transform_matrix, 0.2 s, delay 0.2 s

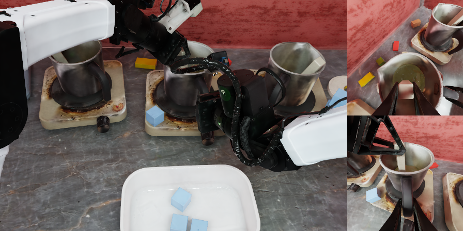R 395 -50 121, 86 30 -42, 33 -95 0, 17. L 491 2 172, 45 -58 -67, -80 -60 -2, 23. Camera -85 29 599, 67 -2 -74, 0 -100 2
right matrix: 0.392 0.326 0.860 0.395 0.136 -0.945 0.296 -0.050 0.910 0.001 -0.415 0.121; gripper: 0.017
left matrix: 0.392 -0.801 0.452 0.491 -0.550 -0.598 -0.583 0.002 0.738 -0.020 -0.675 0.172; gripper: 0.023

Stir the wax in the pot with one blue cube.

right matrix: 0.392 0.325 0.861 0.395 0.136 -0.946 0.295 -0.050 0.910 0.002 -0.415 0.121; gripper: 0.000
left matrix: 0.432 -0.786 0.442 0.474 -0.550 -0.618 -0.562 -0.026 0.715 0.000 -0.699 0.174; gripper: 0.000
